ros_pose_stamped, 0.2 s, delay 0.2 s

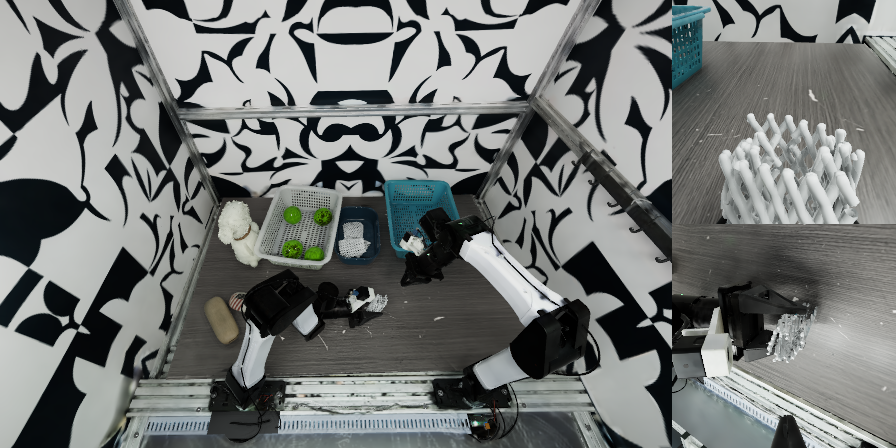R 241 -127 196, -7 48 -87, 11 -86 -49, 0. L 229 -64 52, 12 -97 -20, -99 -13 1, 42. Camera -127 63 907, 63 0 -78, -1 -100 0
right_pose: {position: {x: 0.2411, y: -0.1274, z: 0.1961}, orientation: {x: -0.965, y: -0.064, z: 0.021, w: 0.252}}
right_gripper: {position: 0.0000}
left_pose: {position: {x: 0.2295, y: -0.0645, z: 0.0518}, orientation: {x: 0.583, y: -0.511, z: 0.473, w: 0.420}}
left_gripper: {position: 0.0417}

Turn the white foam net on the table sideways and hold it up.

right_pose: {position: {x: 0.2412, y: -0.1276, z: 0.1961}, orientation: {x: -0.965, y: -0.064, z: 0.021, w: 0.252}}
left_pose: {position: {x: 0.2306, y: -0.0656, z: 0.0532}, orientation: {x: 0.581, y: -0.511, z: 0.475, w: 0.420}}
left_gripper: {position: 0.0431}
